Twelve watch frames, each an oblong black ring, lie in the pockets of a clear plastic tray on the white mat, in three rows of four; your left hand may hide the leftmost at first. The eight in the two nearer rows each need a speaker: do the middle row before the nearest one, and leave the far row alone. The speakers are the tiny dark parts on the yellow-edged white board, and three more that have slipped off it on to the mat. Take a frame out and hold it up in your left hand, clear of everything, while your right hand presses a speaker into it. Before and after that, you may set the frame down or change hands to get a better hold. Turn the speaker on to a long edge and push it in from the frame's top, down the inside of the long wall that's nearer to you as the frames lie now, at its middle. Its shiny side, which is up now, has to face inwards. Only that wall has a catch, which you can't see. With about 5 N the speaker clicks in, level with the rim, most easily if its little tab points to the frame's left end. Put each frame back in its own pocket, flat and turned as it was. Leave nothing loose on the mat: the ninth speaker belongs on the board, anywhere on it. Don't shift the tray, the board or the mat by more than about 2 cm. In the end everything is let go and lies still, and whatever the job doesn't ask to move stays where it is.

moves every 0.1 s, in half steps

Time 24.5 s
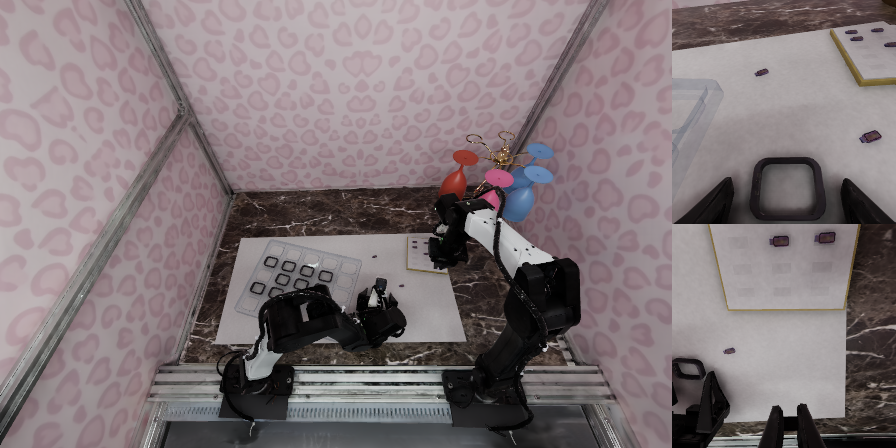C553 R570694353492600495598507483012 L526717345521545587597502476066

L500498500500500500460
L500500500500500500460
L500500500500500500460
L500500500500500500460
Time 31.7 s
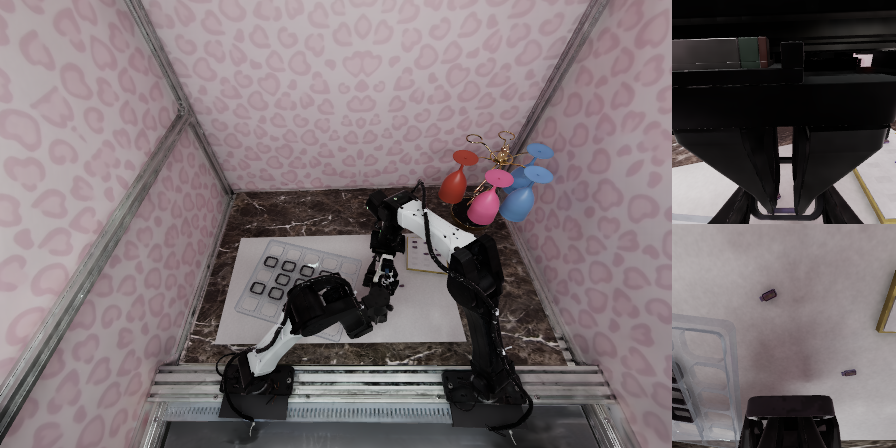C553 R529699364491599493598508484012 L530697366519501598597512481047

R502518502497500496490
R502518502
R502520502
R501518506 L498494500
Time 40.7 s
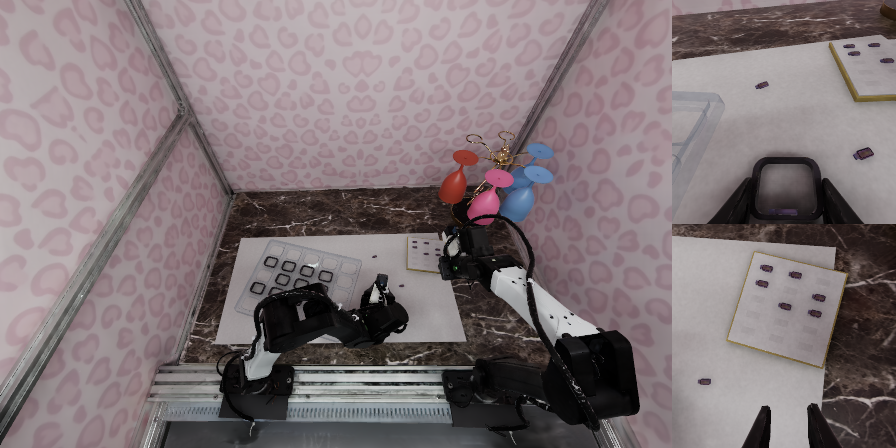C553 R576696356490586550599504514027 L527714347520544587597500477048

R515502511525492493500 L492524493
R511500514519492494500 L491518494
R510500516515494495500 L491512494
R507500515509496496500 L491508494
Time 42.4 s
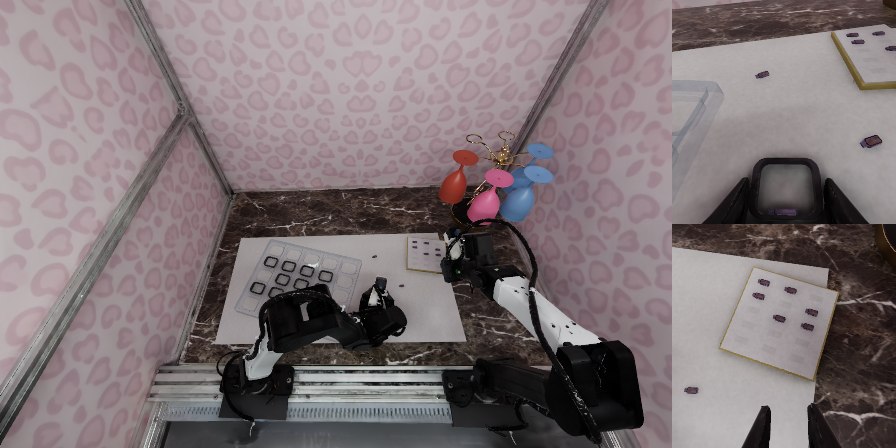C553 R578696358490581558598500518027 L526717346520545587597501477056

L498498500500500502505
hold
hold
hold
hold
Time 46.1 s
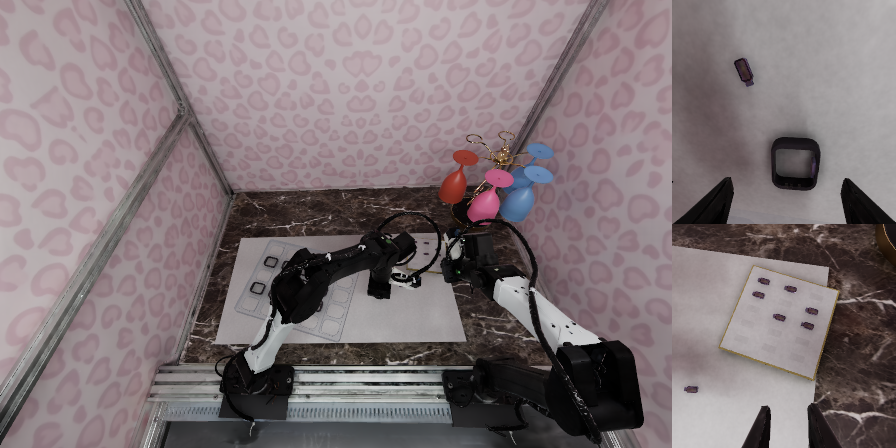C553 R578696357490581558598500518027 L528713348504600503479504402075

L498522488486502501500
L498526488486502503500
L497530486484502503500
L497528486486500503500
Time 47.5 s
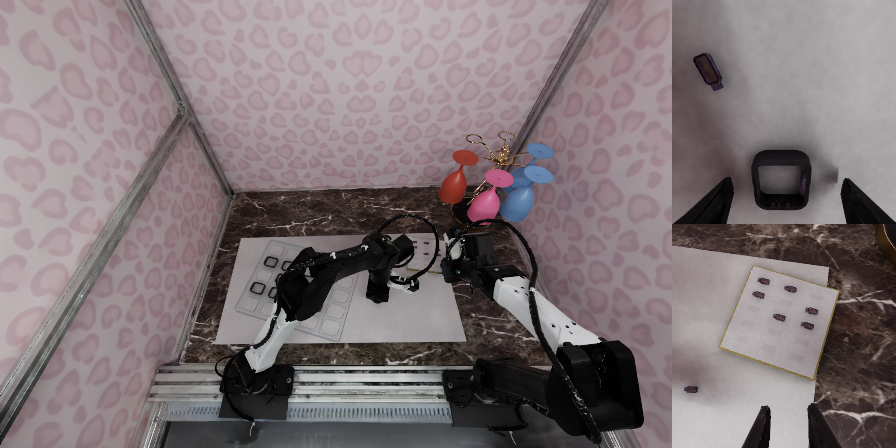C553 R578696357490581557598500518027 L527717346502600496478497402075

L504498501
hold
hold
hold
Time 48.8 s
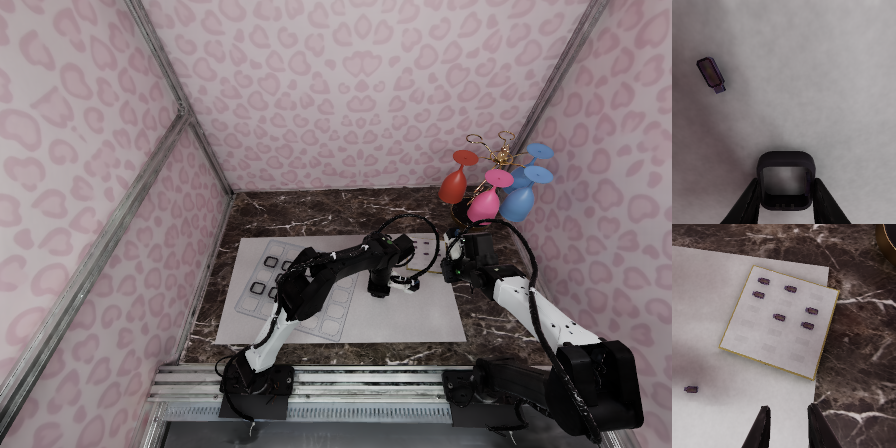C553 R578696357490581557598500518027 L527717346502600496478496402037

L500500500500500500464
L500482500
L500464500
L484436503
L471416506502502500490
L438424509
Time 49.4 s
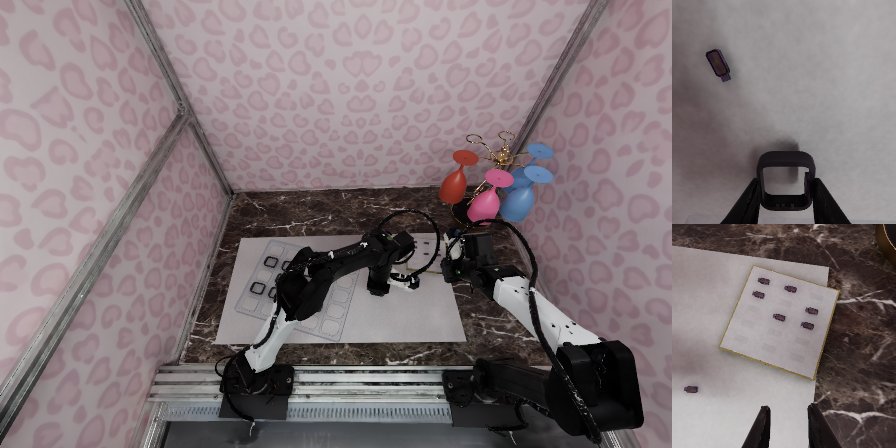C553 R578696357490581557598500518027 L525713346501600495478495403037

L419428515
L410442517505504497490
L405462514504506499490
L409478513504508499490
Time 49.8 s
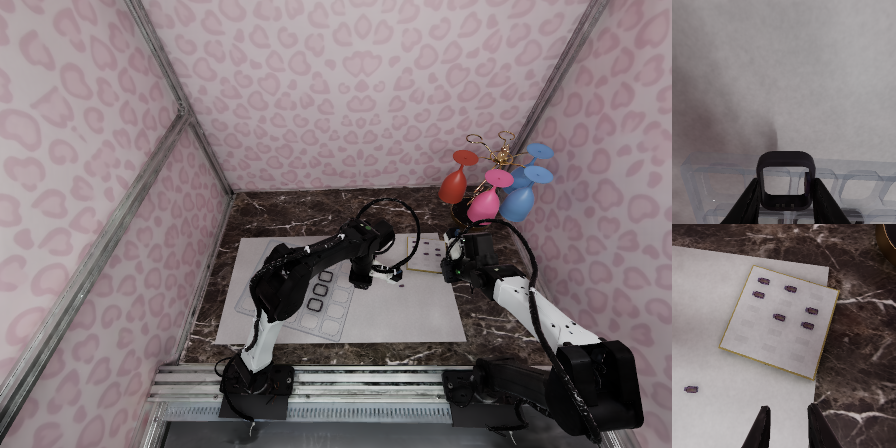C553 R578696357490581557598500518027 L511706349501600494479495402037

L413484516505508497490
L417484522509508496490
L417482525511508494490
L421482525511508494490
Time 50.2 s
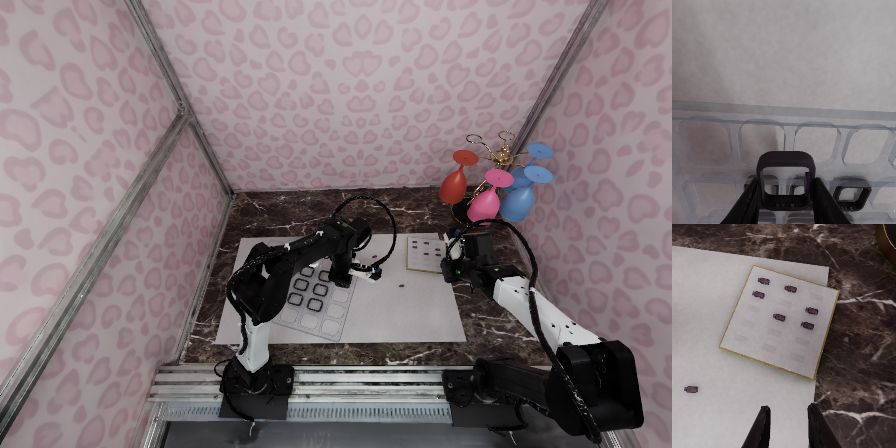C553 R578696357490581557598500518027 L496706351500600494478494403037

L419482523509508496490
L417484524509508496490
L417486522509510496490
L414488520509510496490
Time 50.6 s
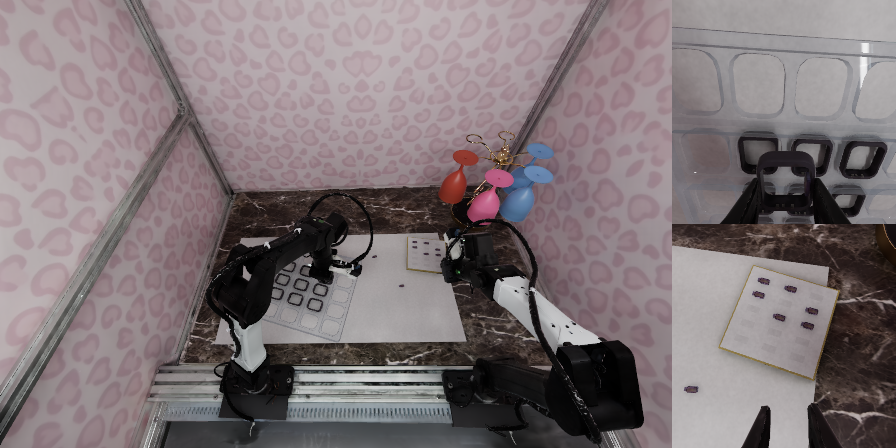C553 R578696357490581557598500518027 L482706354501600495477496403037

L416486520509510496490
L418488519510510498490
L418488519508510498490
L416490518508512498490
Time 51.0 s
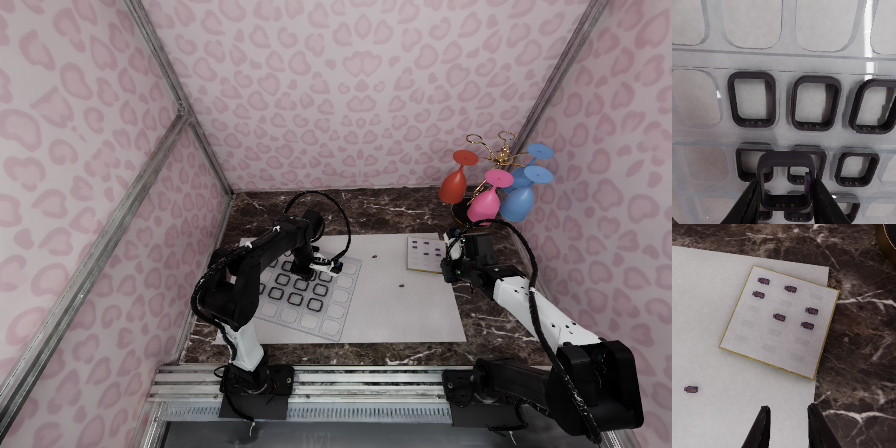C553 R578696357490581557598500518027 L468706357502600497476497403037

L415490516508512498490
L413490514508512498490
L415490516508512498490
L417490515508512498490
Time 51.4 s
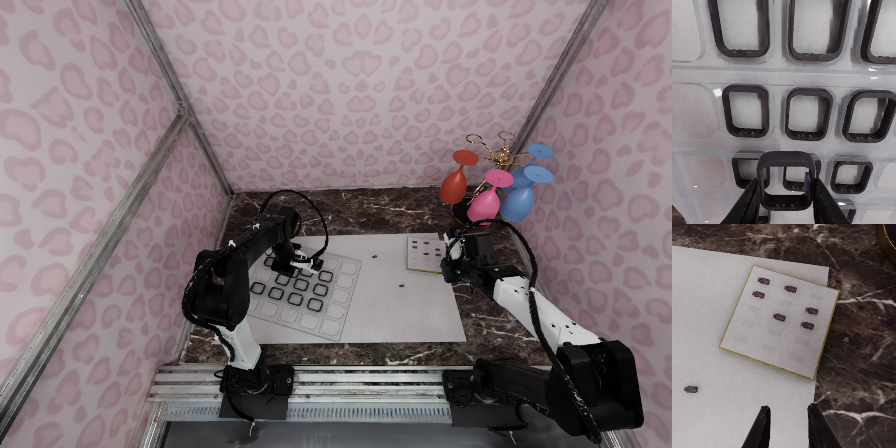C553 R578696357490581557598500518027 L454706360502600498474498403037

L417490513506512499490
L417490511506512499490
L429490511506512499490
L437492511506512499490
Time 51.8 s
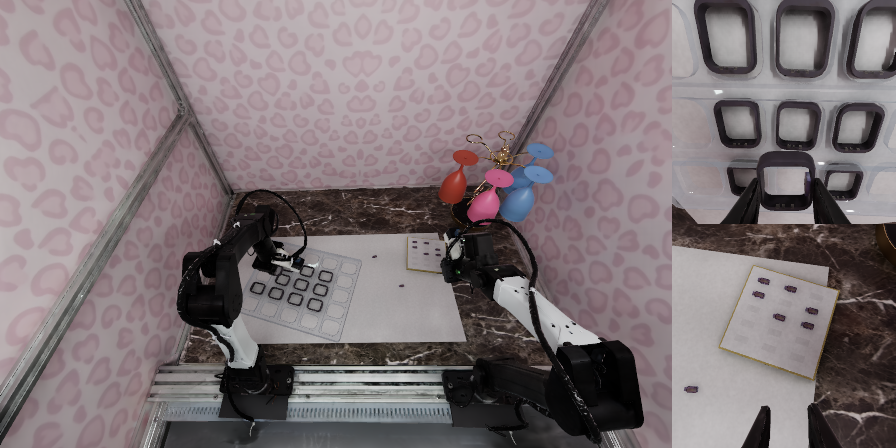C553 R578696357490581557598500518027 L440706362502600498473499404037

L447494511506510499490
L452494514506510499490
L468494513506508499490
L476502513505506497490
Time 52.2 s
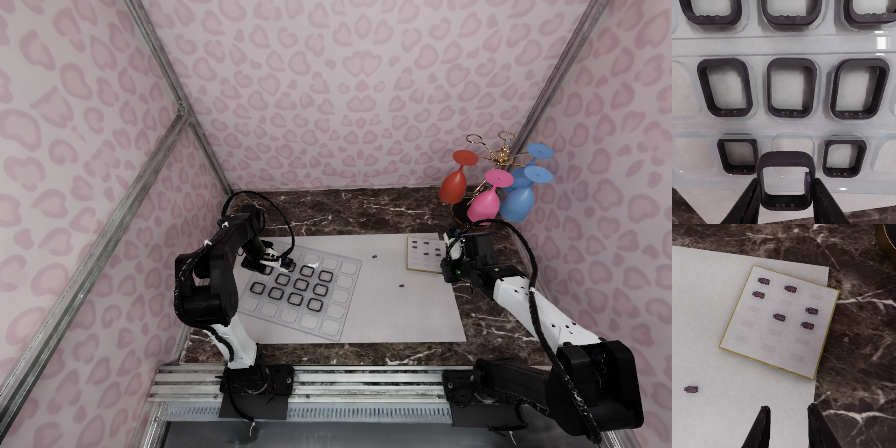C553 R578696357490581557598500518027 L432706363502600500470501405037

L484510512504506497490
L484514510
L485514507
L491510506
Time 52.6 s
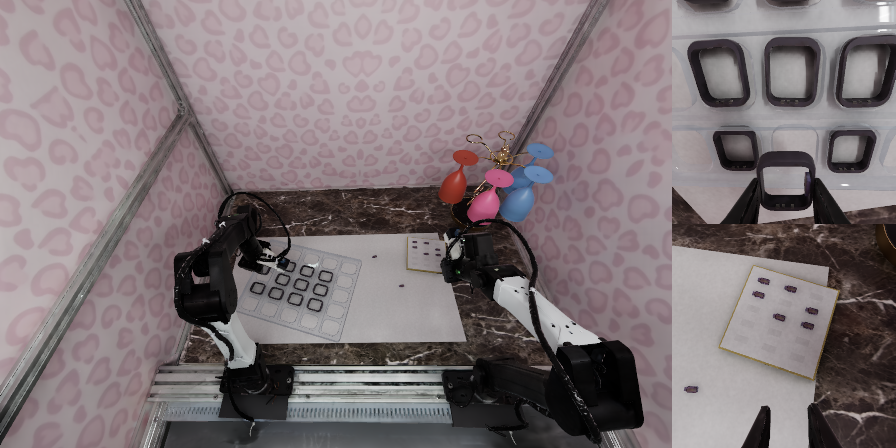C553 R578696357490581557598500518027 L429707364502600501469501405037

L495512503
L500518502
L502522500
L503520495
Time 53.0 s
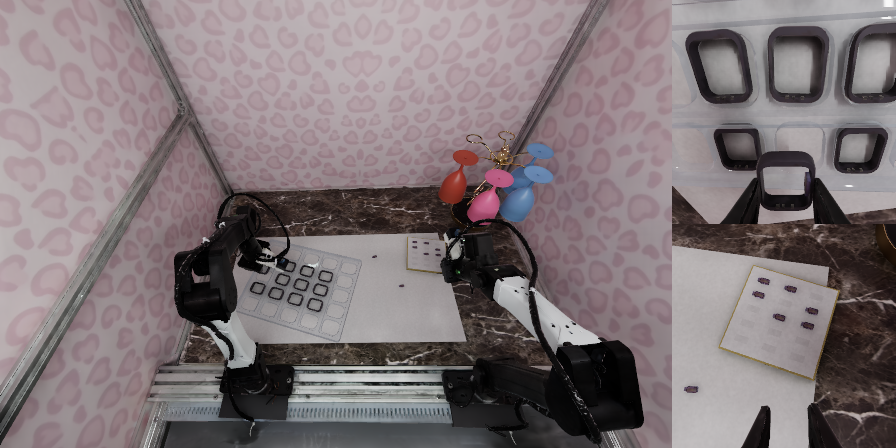C553 R578696357490581557598500518027 L429709365502600502468502405037

L503516493
L503512493
L503510493
L502510491
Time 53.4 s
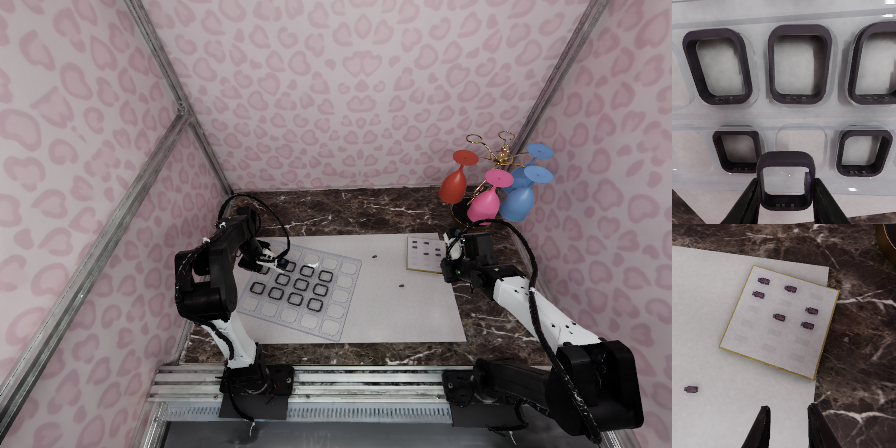C553 R578696357490581557598500518027 L429709365502600502468503405037

L504510491
L502508491
L504504497
hold
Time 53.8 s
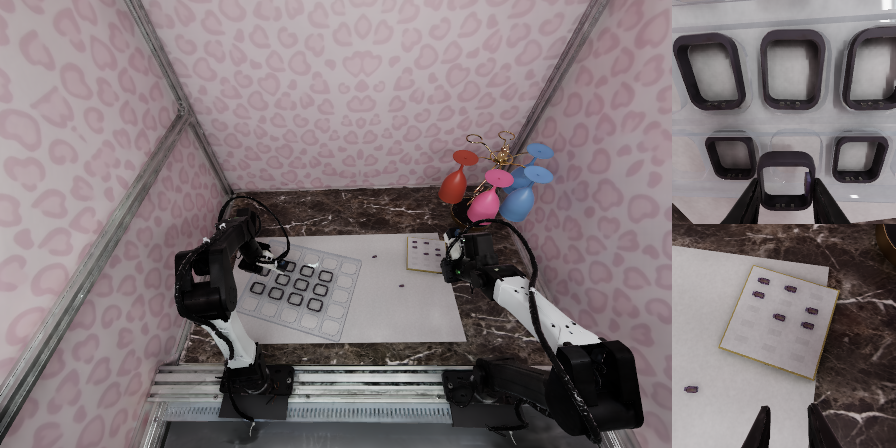C553 R578696357490581557598500518027 L429710364503600501468502405037

hold
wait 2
L498504498498498500490
L495508497
L497512495496498501490
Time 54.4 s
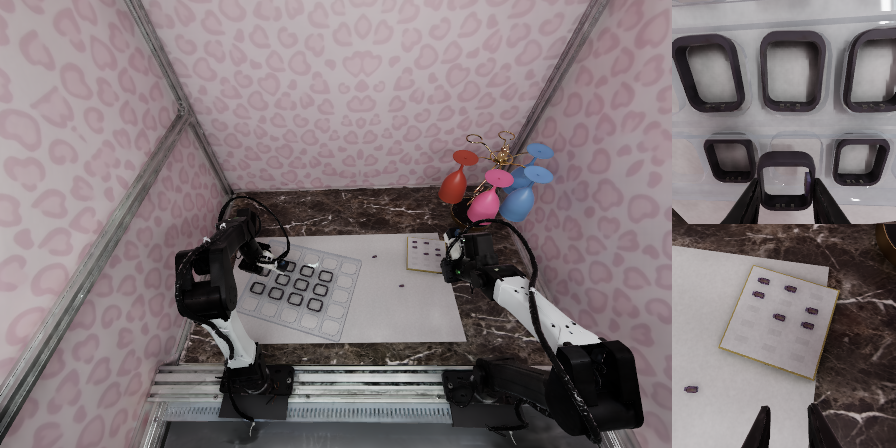C553 R578696357490581557598500518027 L429711364503600501468502405037

L497512495496498501490
L499512496494498499490
L499512496
L499512496
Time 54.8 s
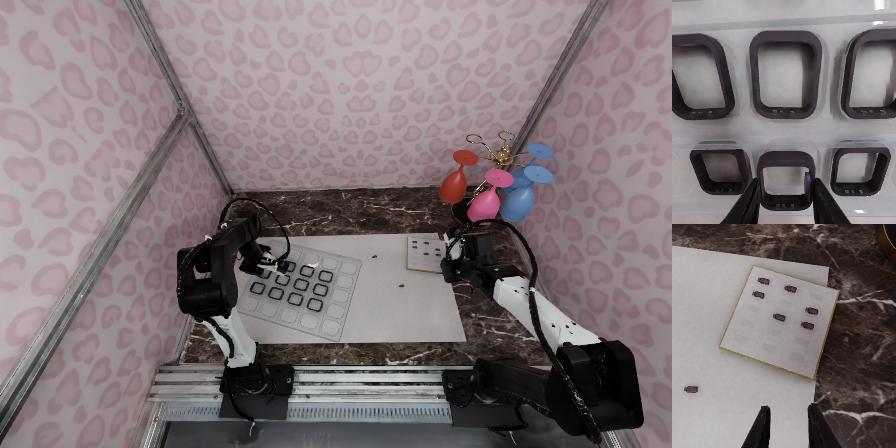C553 R578696357490581557598500518027 L429714363504600498468499405037

L500508498496500501490
L500508498496500501507
L499508496
L499506496496498501500
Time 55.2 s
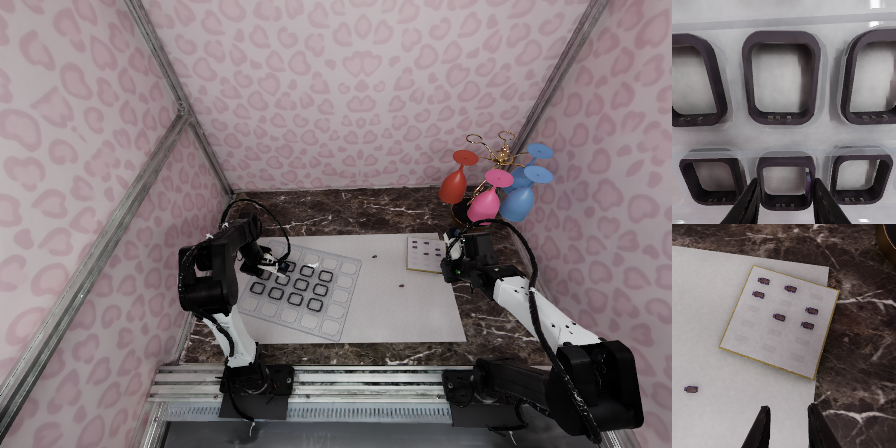C553 R578696357490581557598500518027 L429715363504600496468497405037

L500506498
L500506498
hold
hold
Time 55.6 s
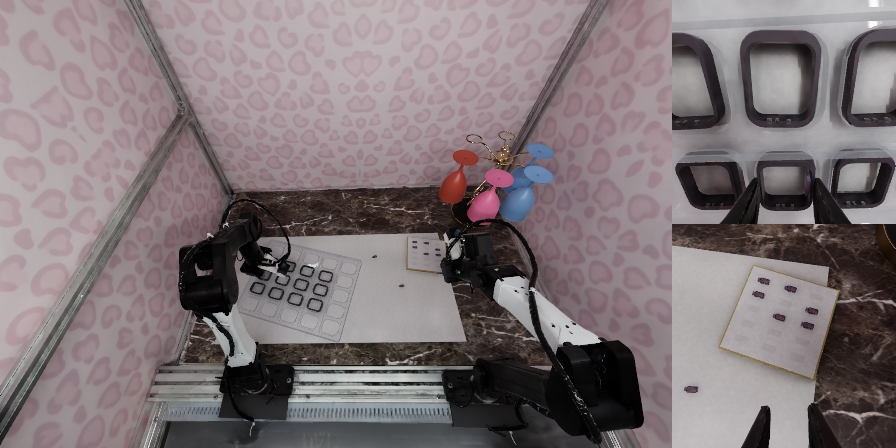C553 R578696357490581557598500518027 L429716363504600495468497405037

hold
hold
L500500498498500500514
L500500498498500500511
L500500498498500500506
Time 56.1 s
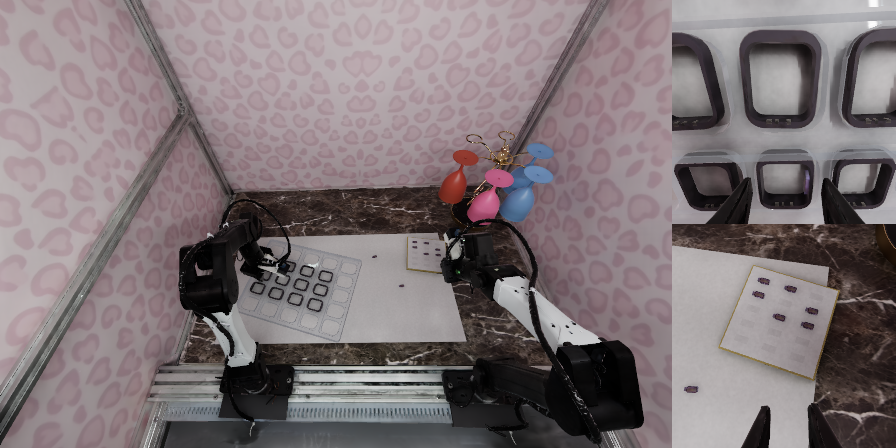C553 R578696357490581557598500518027 L429716363504600495468497405049

hold
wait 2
R484506499508502500500 L498484500502500502500
R469512496516504501500 L498470502
R445520493525506503500 L501456504502500491500
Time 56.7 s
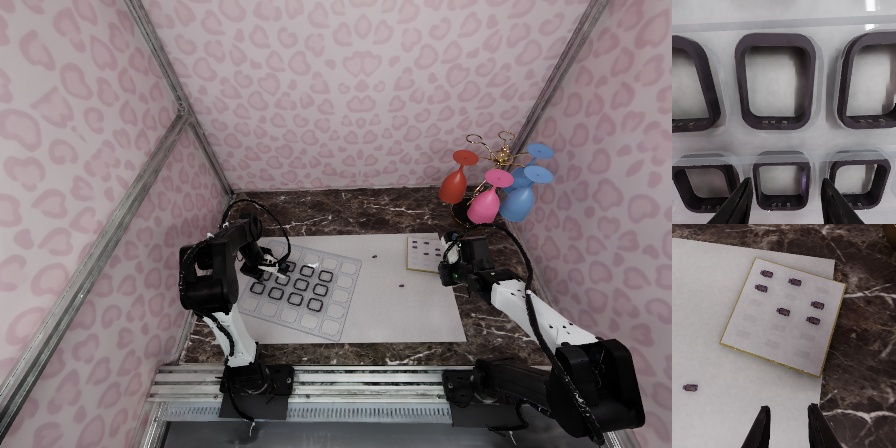C553 R575700355489581558598499519027 L429716362504600494469495405048

R428510499536508505500 L503442505503500483500
R443492512536510507500 L506446507502500481500
R443488520539514508500 L530454496501502475500
R439486521541516510500 L556464484498504470500
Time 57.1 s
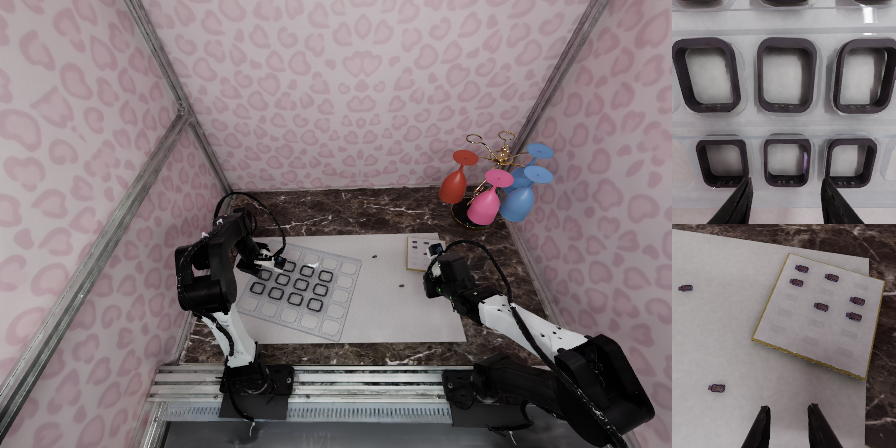C553 R564705352488574566598498520027 L430711363512599493471497404048

R431496514540516508500 L570466481497504468500
R429506511539516508500 L574470482499502467500
R440502517539520510500 L572476485500502469500
R447494519539520512500 L567480486500500471500
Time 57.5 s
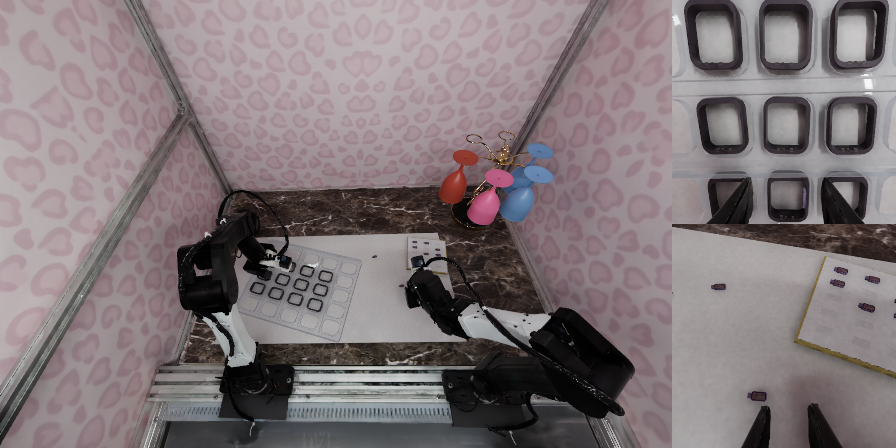C553 R552711350488567574598495520027 L438710360525596490469498405048

R468480521535520513500 L548482486501498477500
R478480521533518513500 L535490491503498485500
R484484520532516514500 L527496492504500489500
R484498513527512511500 L522500497505500493500
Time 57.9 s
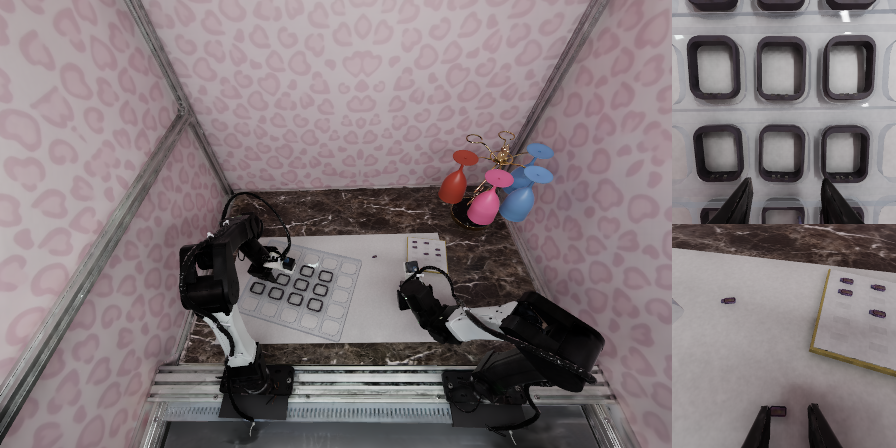C553 R548713351491558581599495515027 L442711358531594487470497405048

R486498511522510510500 L521500504507500494500
R486488513523510512500 L518498507509500496500
R488484513519508510500 L514498507509500496500
R494490509516506509500 L512500508509500496500
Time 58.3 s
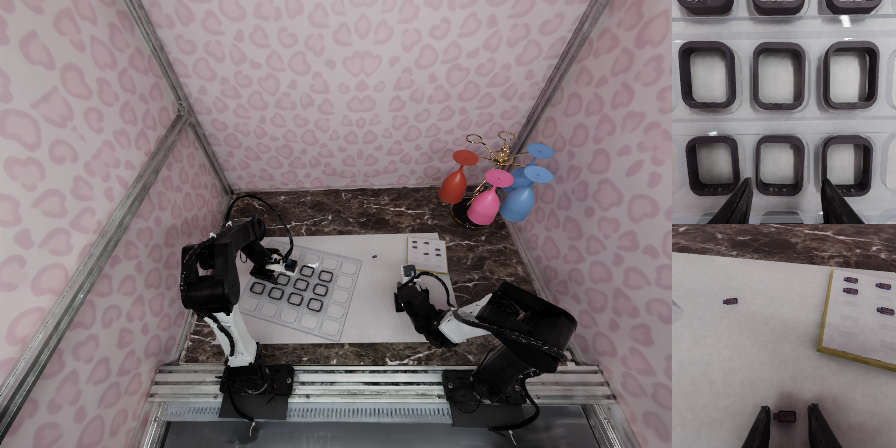C553 R546715352491553584599496513027 L444713357531594487470497405048

R497496507512506508500 L510500510509500496500
R499502504509506506500 L510500508507500494500
R497496505509504504500 L510498508507500494500
R497490505509504504500 L509496506507500494500
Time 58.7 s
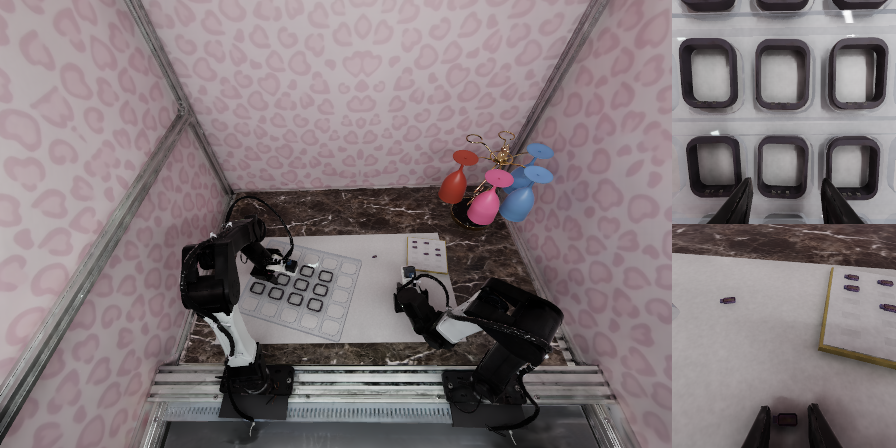C553 R546717352491552585599497512027 L444713358531594488470498405048

R498488502507504505500 L509496506505500495500
R498488502507504503500 L509496504505502495500
R500492500505504503500 L509494506505502495500
R500492500505504503500 L509494506505500495500
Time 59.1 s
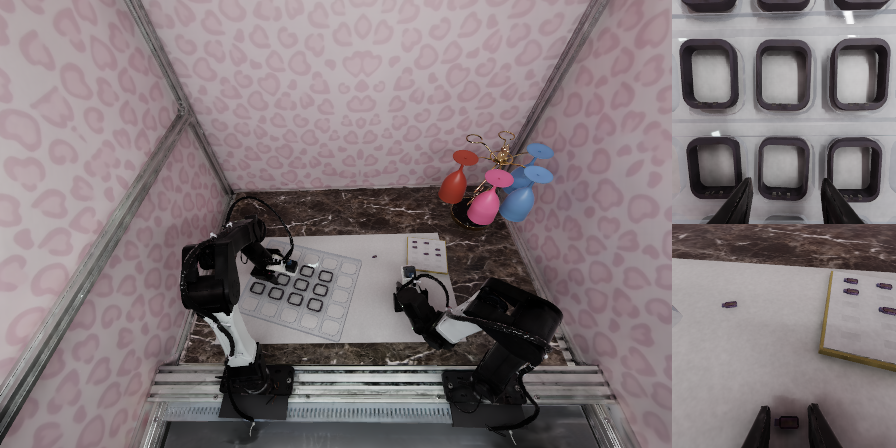C553 R546716353491550586599497512027 L444714358531594489470498405048

R500494500 L507494505505500497500
R502494500 L505494503
R500496500 L504494501
R500498500 L502492502
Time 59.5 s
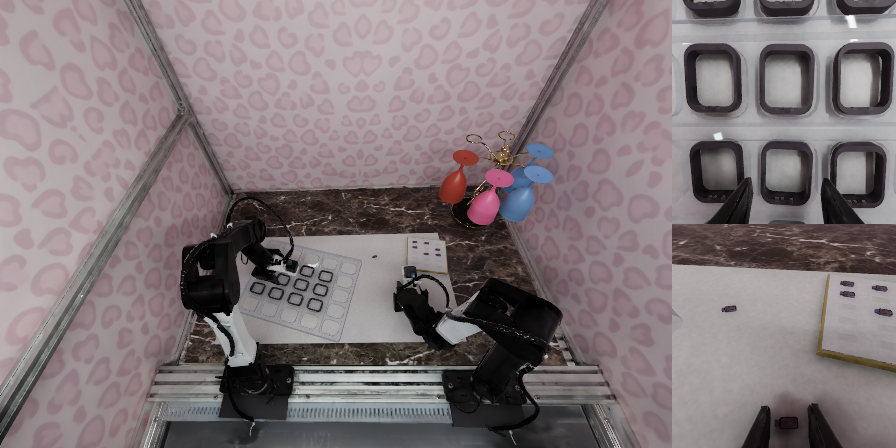C553 R546715353492549587599498510027 L445714358533594490470500405048

L500494502
L500496502
L500498500
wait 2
R498506500 L500504500
R498512500 L500508502498502500500
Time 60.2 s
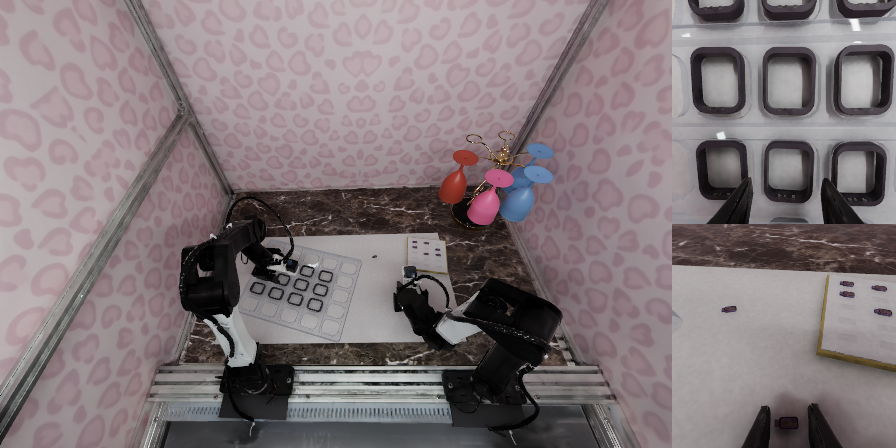C553 R546715353492549587599498510027 L445713359533594491470501405048

R498514500 L500510502
R498516498 L500514500496502499500
R498514500 L500520498494502499500
R500514500 L499524496492500500500
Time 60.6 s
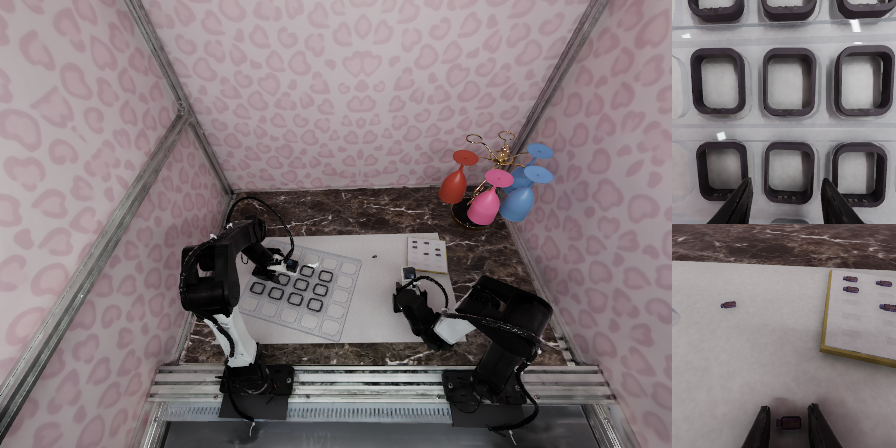C553 R546717353492549587599498510027 L445713359533594491470501405048

R500512500 L499524496492500500500
R502508500 L499522496492500500500
L500518498494502499500
L500518498494502499500
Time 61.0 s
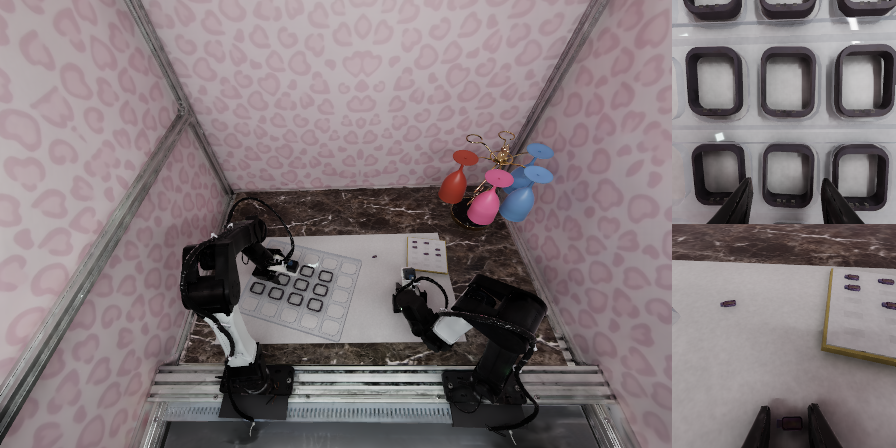C553 R545718353492549587599499510027 L445714358533594490470500405048

R502506498 L500516498494502499500
R502506498 L500516498494500499500
R502506498 L500512498
L500504502
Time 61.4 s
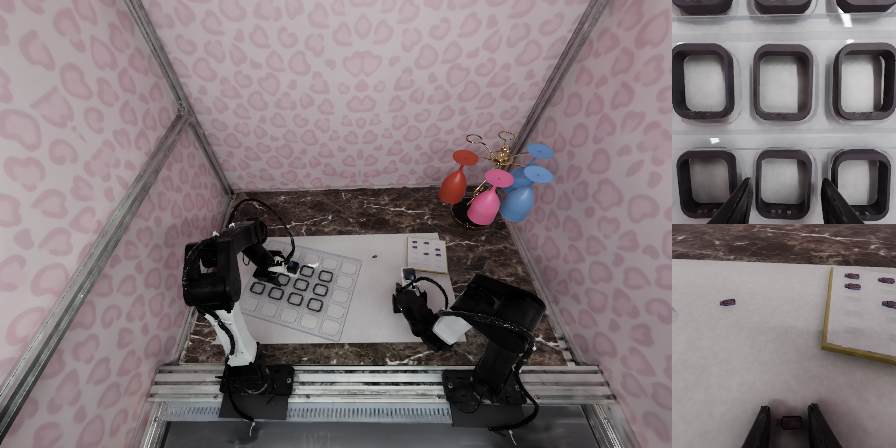C553 R546718353492549587599499510027 L445716358533594487470497405048

hold
hold
hold
hold
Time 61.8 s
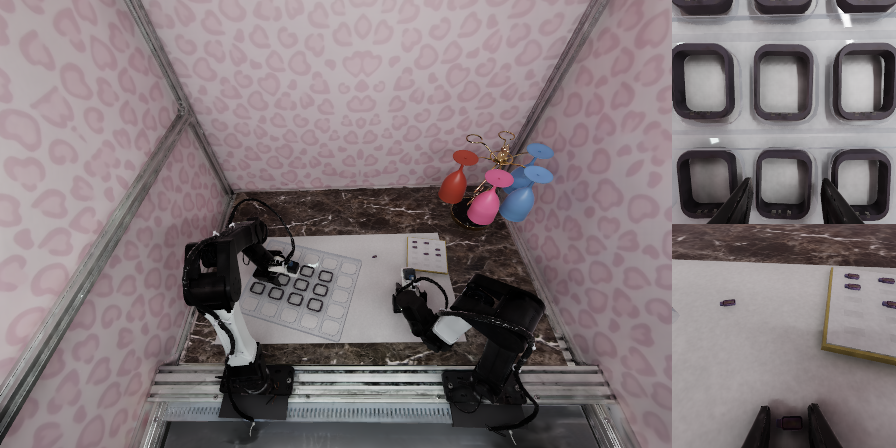C553 R546718353492549587599499510027 L445716358533593487470497405048

hold
hold
hold
R502502500500502498485 L498500502500500500460
R502502500500502498485 L500500502500500500460
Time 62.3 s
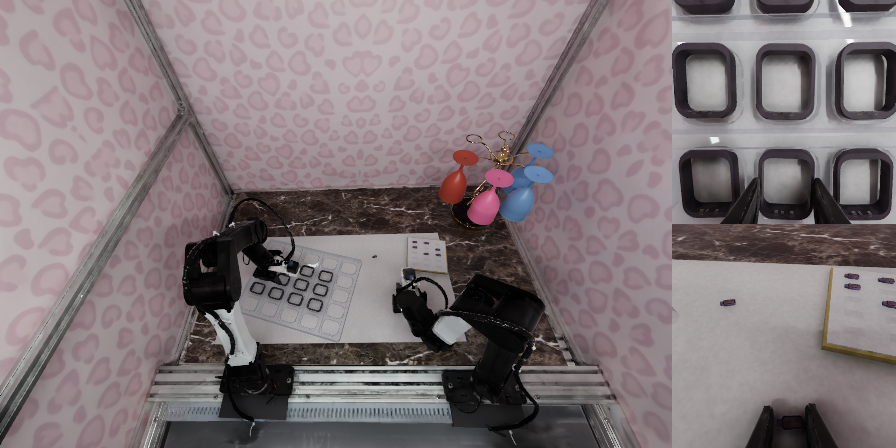C553 R545718353492548587599499510019 L445716358533593487470497405037

R502502500500502498489 L500500500500500500464
L500500498500500500464
L500500498500500500464
hold
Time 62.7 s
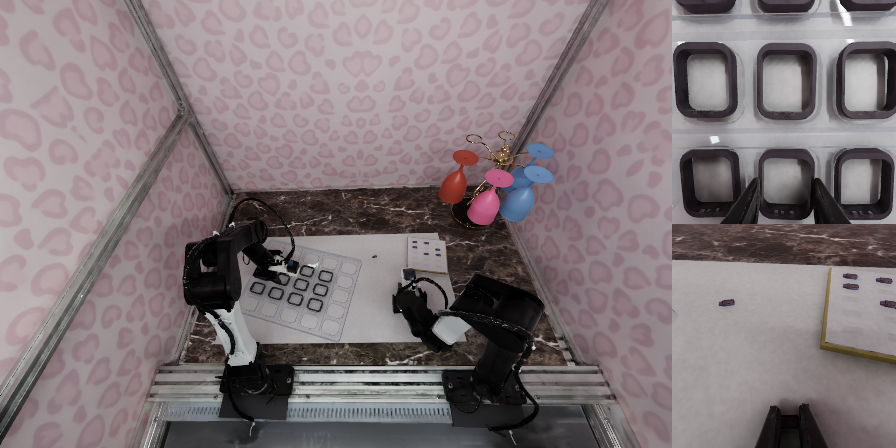C553 R546718353493548587600498509015 L445716358533593487470497405037

R500484500500500500485 L500494500502500500490
R500466500500500500485 L500488500
R500450500500498500488 L498478502506500501490
R496438503500498502488 L499468504508500500490
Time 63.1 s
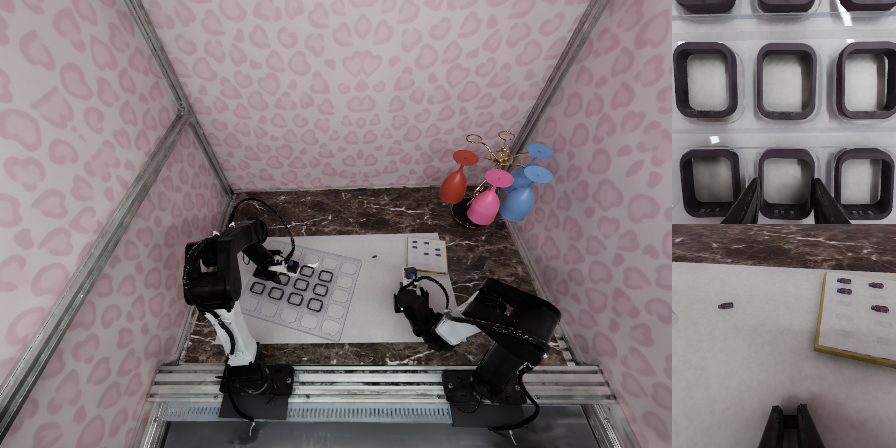C553 R547715352493549587600497509012 L445716358533593487470498405037

R493444504491500504488 L499450504508500500490
R493452504478502503490 L499434504506500501490
R496454503464504505490 L526426497
R503458495452506506490 L554424487
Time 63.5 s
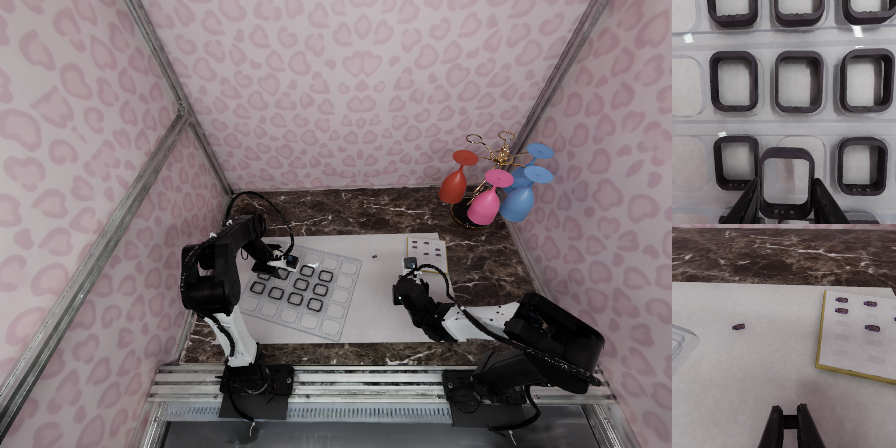C553 R545705354494555583600501507012 L447709361533594491469502405037

R518472490450506504490 L580444473498498500490
R527488484449504502490 L588462471496494499490
R532498479451502502490 L586476474496490499490
R521500481464500503490 L553486479496488499490
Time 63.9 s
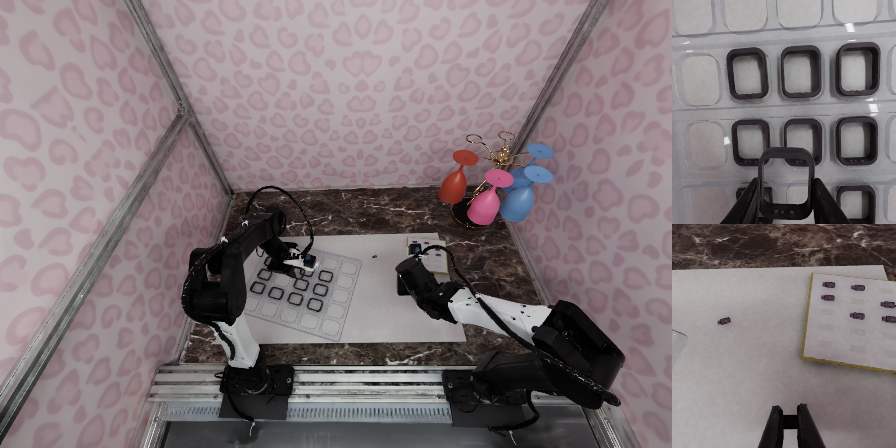C553 R549702354498572570600501502012 L462704357532594489466500406037

R516486487469498507490 L555492480498488500490
R516478490471500510490 L562492483500488500490
R520468500470502510490 L576492484500488500490
R510468500480500510490 L557490490502490500490
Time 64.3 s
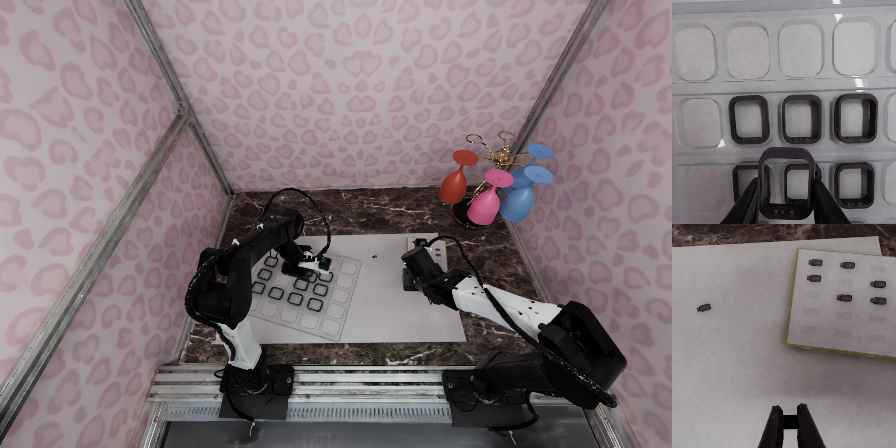C553 R553702353499581559600502499012 L471705355532594487468498405037

R512474498478498511490 L556492492502488500490
R517482492471498510490 L560492494502488500490
R524478499468500511490 L576494490504488499490
R510480500477498509490 L560494494504492499490
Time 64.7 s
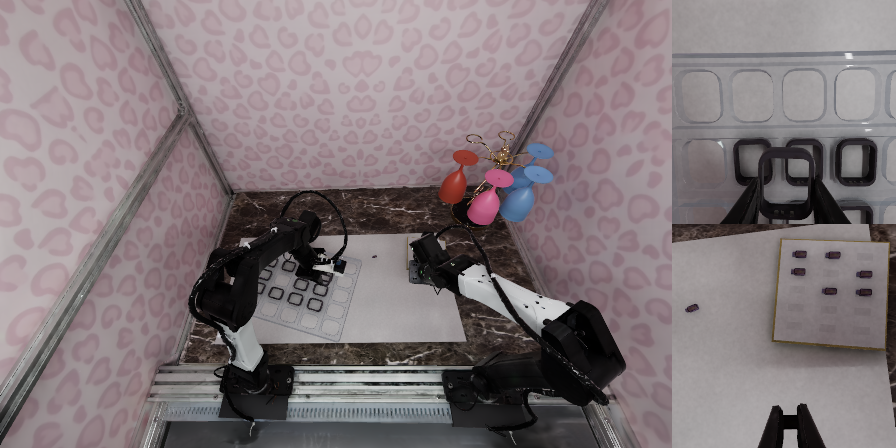C553 R558699354499588548600505493012 L483705351532594487468497405037

R509486494475496507490 L557494500504488499490
R514488491471496508490 L560496504502488500490
R522482499469498509490 L578496502502488500490
R516480501477498509490 L562498503504492501490
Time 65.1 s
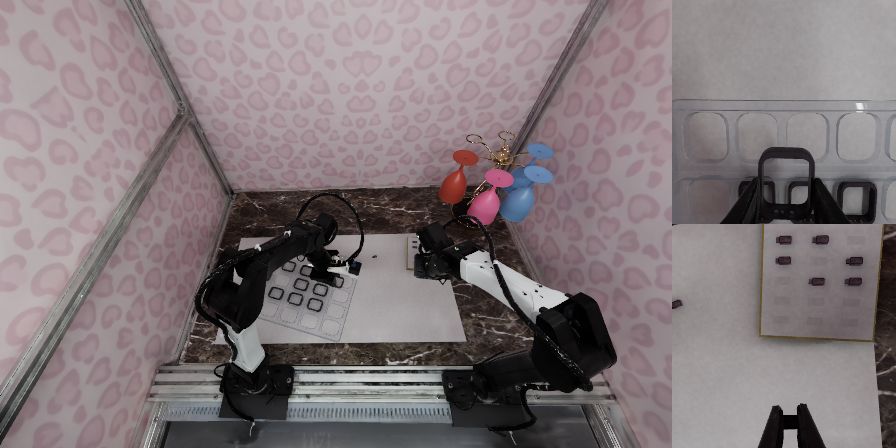C553 R561698354499593536599506490012 L494705349533594487470497405037

R513482493475496509490 L560500504504490501490
R514484491471494510490 L562500505504488501490
R522482497469498509490 L577500508504488501490
R516482497477496509490 L561500508504490501490
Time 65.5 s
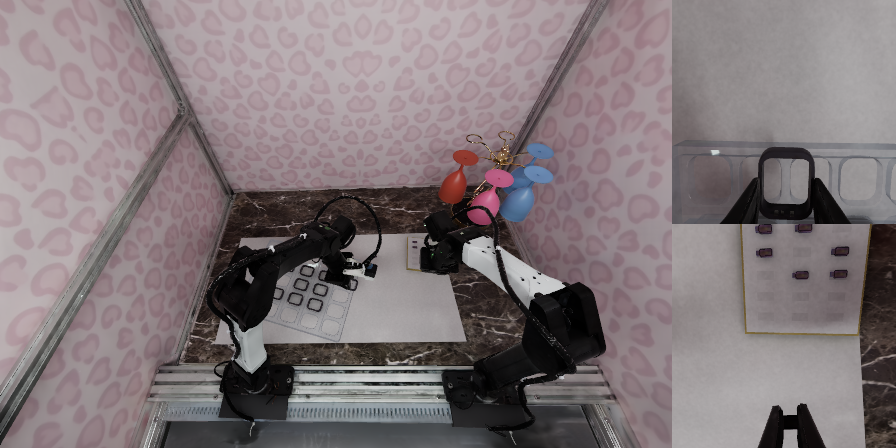C553 R565697355498597523599505487012 L505705347533593486471496404037

R512484489475496509490 L561500508504490501490
R512484487471496510490 L563502507505490503490
R517480494468498511490 L577502508505490503490
R511484494475498509490 L559502506505492503490
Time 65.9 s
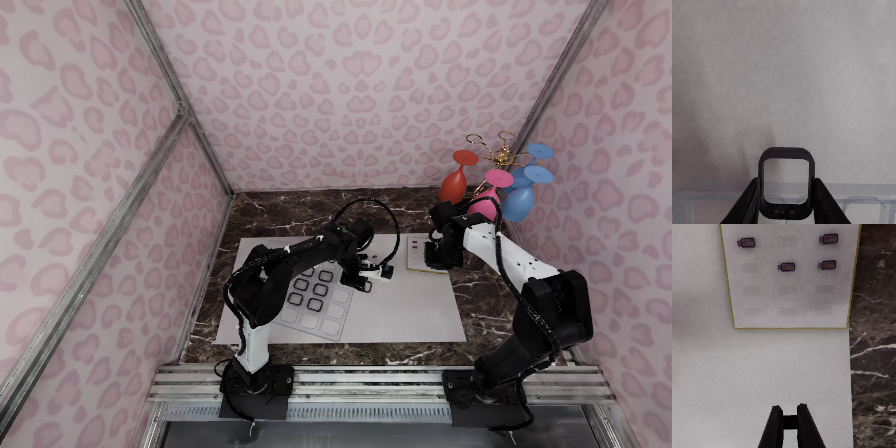C553 R569696356497599511599505484012 L516706346533593486472495404037

R507486486475498509490 L554510505504490501490
R505486483476498511490 L549514508504488501490
R506484489476498511490 L551518512507488503490
R504486491484498510490 L541512512506492501490
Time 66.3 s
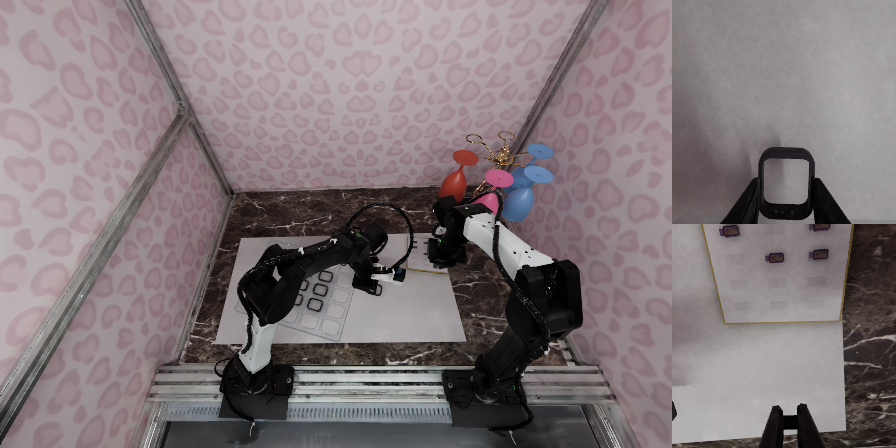C553 R571696355495600500598505482012 L524708344532594485475493404037

R498486488489496508490 L527516513508492500507
R494486489494496509490 L514520519508492500500
R492486493496496509490 L510526520508492500500
R493486497498498509490 L506530519506494501500
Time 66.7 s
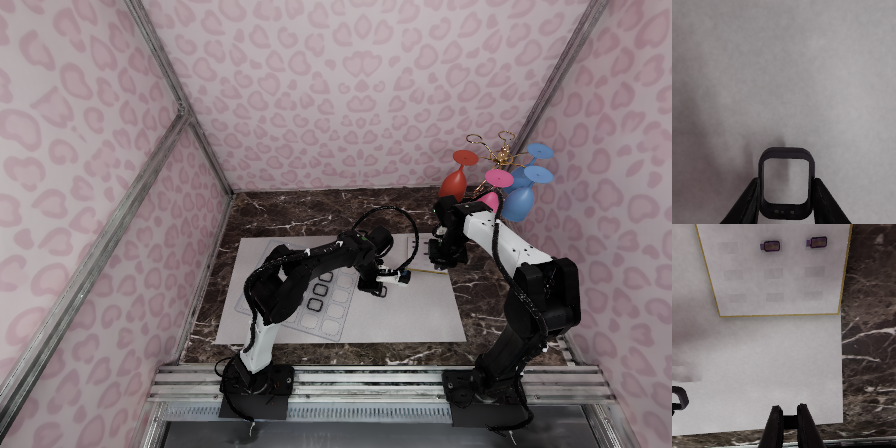C553 R571695354495600497598504483012 L527711344533594486476494403037

R494486499500498508490 L503528516506494501500
R494490501499498506490 L501528512505496503500
R496494499 L496528511505496503500
R498496498 L496530509505496503500
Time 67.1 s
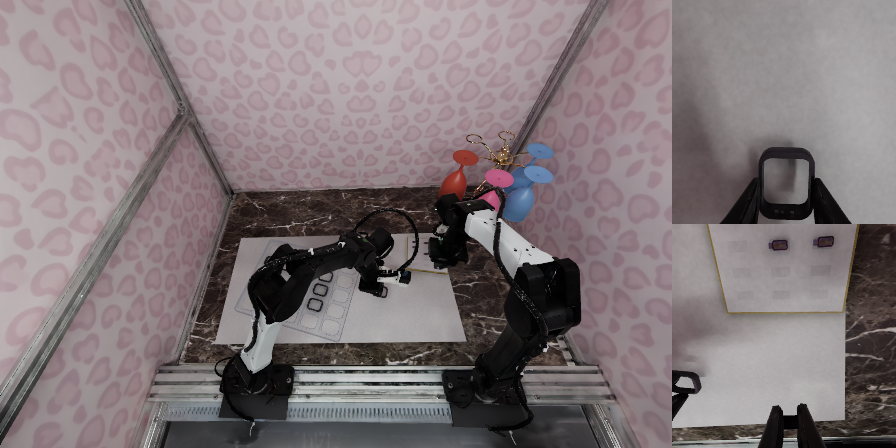C553 R570694354492600496598507483012 L528713344533593487477495403037

L496528509505496503500
L496522509505496503500
L496518511505496503500
L496514509505498503500
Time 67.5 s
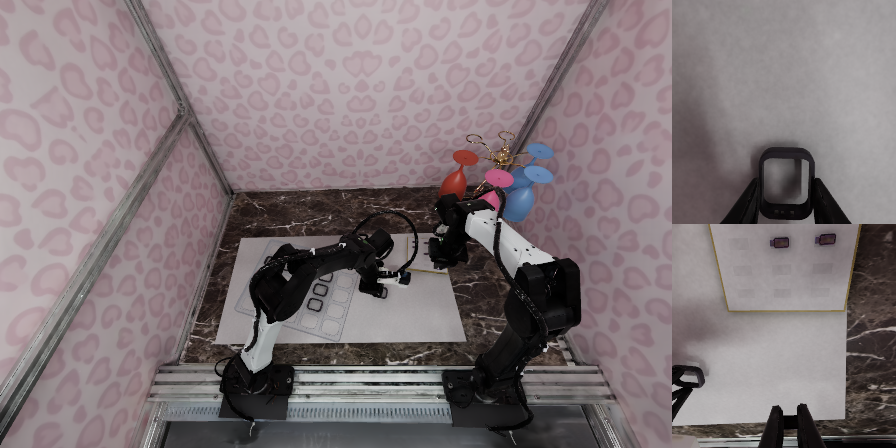C553 R570694354492600496598508484012 L528715345533593487477495403037

L493514508505498503500
L493512508505498503500
L493512508505498503500
L495510507
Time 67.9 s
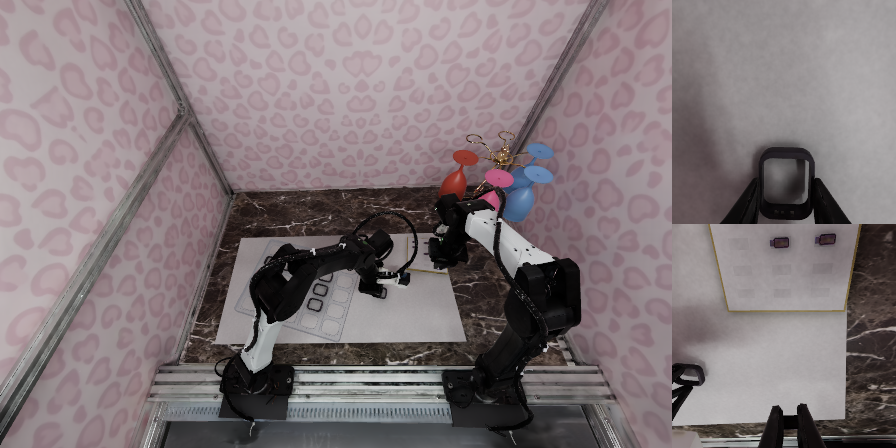C553 R570694354492600496598508484012 L527716345533594488477495403037

L497506507
L499504504
hold
hold
